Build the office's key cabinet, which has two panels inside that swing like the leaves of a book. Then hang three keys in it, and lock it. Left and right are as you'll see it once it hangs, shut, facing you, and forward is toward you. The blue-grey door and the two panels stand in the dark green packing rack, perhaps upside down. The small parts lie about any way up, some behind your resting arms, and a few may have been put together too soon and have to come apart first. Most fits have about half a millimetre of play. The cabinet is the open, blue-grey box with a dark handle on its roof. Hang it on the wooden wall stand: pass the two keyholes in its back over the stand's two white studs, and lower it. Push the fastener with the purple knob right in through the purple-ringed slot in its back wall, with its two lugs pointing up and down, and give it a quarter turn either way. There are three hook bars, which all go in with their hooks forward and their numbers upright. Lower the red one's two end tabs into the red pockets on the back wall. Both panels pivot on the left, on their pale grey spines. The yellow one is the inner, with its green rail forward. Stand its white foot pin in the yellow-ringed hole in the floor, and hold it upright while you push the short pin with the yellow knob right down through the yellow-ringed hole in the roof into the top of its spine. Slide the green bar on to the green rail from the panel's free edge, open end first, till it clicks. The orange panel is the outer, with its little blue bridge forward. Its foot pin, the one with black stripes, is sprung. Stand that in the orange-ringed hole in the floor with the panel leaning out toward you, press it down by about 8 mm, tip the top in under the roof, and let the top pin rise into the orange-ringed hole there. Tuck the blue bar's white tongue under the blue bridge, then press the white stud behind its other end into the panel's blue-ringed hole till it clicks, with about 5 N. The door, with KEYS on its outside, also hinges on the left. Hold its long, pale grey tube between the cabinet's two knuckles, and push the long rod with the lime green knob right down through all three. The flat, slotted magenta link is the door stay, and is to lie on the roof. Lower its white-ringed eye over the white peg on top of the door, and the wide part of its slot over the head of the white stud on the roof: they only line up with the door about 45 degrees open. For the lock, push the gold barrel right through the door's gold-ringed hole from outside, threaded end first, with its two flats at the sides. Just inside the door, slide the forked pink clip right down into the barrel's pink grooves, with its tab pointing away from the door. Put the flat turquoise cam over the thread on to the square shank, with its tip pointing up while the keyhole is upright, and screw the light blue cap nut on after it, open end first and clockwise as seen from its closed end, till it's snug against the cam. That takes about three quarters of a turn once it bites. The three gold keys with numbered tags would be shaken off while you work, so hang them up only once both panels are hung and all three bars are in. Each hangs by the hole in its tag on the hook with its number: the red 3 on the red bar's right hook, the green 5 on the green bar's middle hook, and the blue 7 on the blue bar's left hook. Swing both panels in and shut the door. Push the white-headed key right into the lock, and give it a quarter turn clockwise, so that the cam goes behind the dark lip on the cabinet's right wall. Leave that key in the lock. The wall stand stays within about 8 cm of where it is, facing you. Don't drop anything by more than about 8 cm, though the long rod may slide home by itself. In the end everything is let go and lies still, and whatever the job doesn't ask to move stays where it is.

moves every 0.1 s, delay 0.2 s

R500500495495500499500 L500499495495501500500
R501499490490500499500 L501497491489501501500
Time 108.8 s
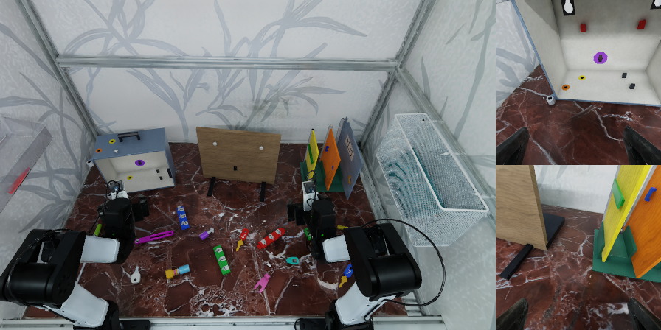C550 R556703383491538592599490513093 L403701381466536587594509533093

R503494483484499498500 L504490488484505501500
R505488480480498497500 L508485489481509501500
R507482476477497498500 L510485487478512501500
R510482469473496498500 L511491482475514500500
R507493471477496498500 L507502482478511500500
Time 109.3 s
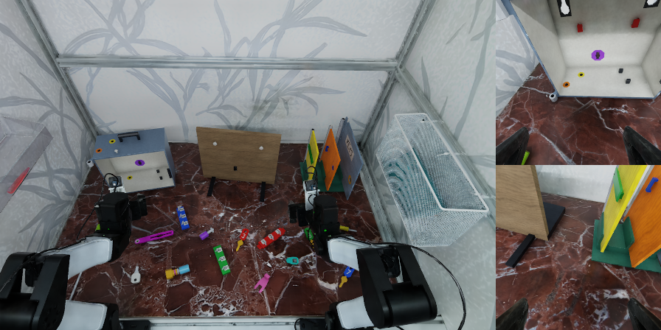C550 R557698379492551585598491515093 L405693379471546584596513526093

R505494465476495499500 L507502478478510499500
R505494459475495500500 L509500476479511499500
R506487462478496500500 L508493478482511498500
R505477461481496501500 L508486478485511498500
R503478458481496502500 L508486475484511497500
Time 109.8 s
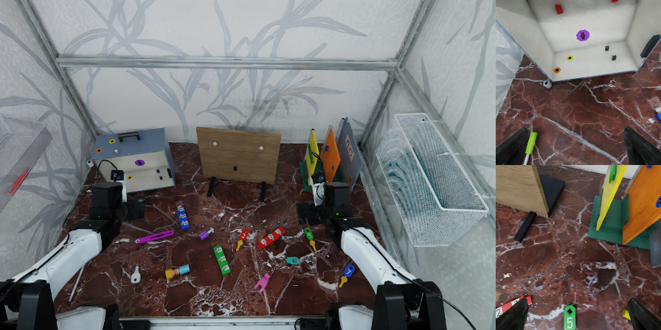C550 R562691369491571570598494518093 L408691373482565574598516510093

R504478453480497502500 L510486472483511496500
R505472455483498502500 L511483468483511495500
R505468457486498502500 L512482465483512494500
R505468460489499502500 L512483463484511494500
R504467464492499502500 L512476460485511493500
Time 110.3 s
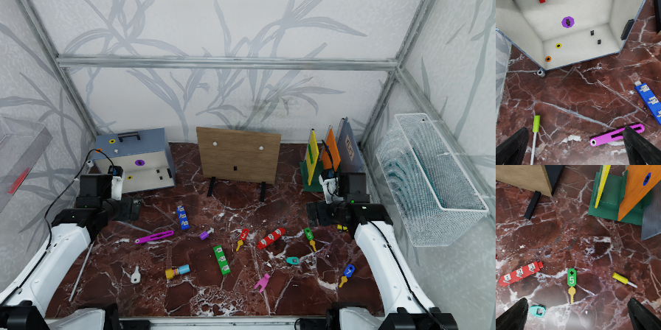C550 R565680357490583555598499519093 L411684365493577564599512496093

R504466468494500502500 L513469456485512492500
R501476476496499502500 L510471464489509493500
R498486483497498502500 L508479473492507494500
R496496488498498502500 L507491479493505496500
R497496492 L505494484495504497500
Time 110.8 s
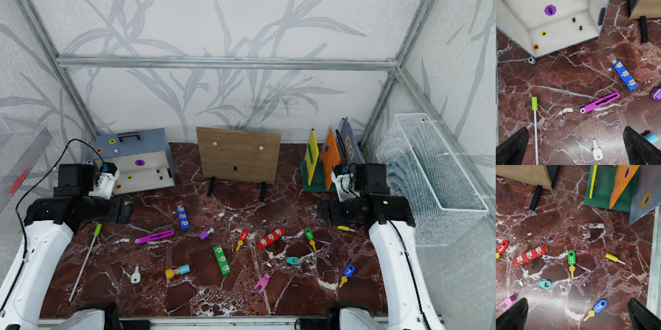C550 R567670349491586550599501517093 L413672355505583555599504486093

R497494495 L504490489497503497500
R497494496 L502487492499502498500
R498493497 L502485494
R499494499 L502488495
R499495500 L501491496
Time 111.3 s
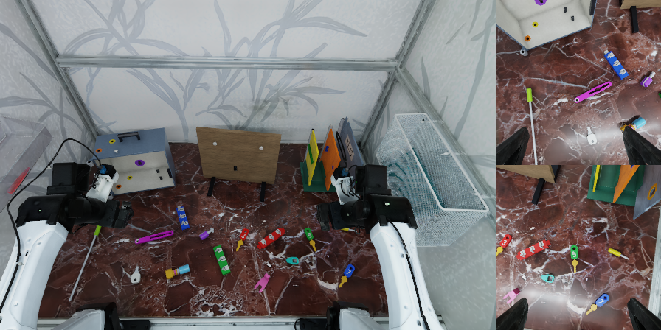C550 R567670347489587549598502518093 L414671351508586551599501483093

R499498501 L501493496
L501493497
L501493498
L501493499
L501494499
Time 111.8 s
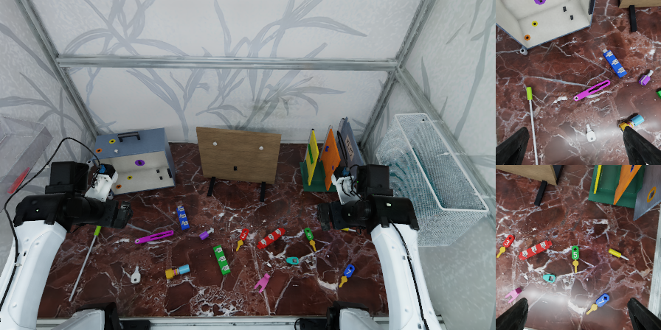C550 R567669347488586550598503518093 L415670350508586550599500483093

L501497499
hold
hold
hold
hold
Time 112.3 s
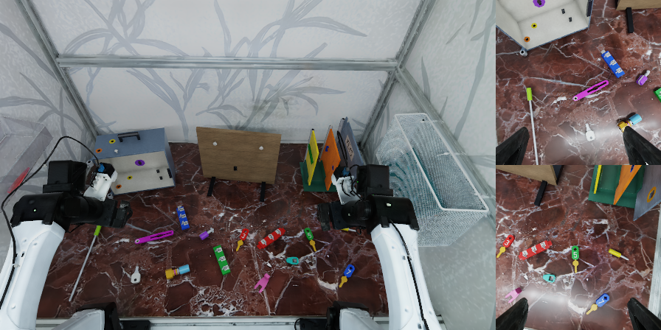C550 R567669347488586550598503518093 L415669350509586550598500482093

hold
L499497509502507502460
L497495517503513504460
L496494527504519506460
L497495534505523508474
L497495539506525509485
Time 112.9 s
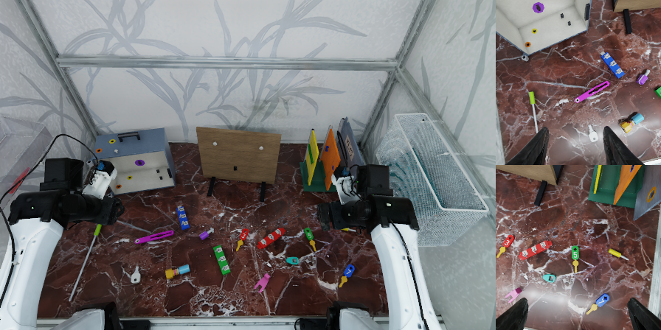C550 R567669347488586550598503518093 L414667353511585551597503475044

L497493542508526509500
L495492543509526509500
L495493543510526509500
L495494542510526509500
L496495542511526509500
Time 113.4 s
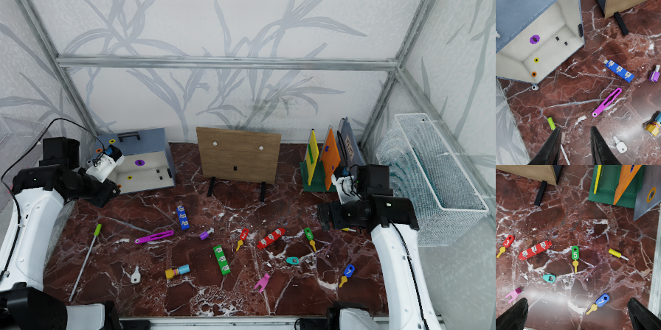C550 R567669347489586550598503518093 L411664368517583553585515449029

L496495541511525509500
L495496540512525509500
L495496540513524509500
L495497540513524509500
L495497540514524509500
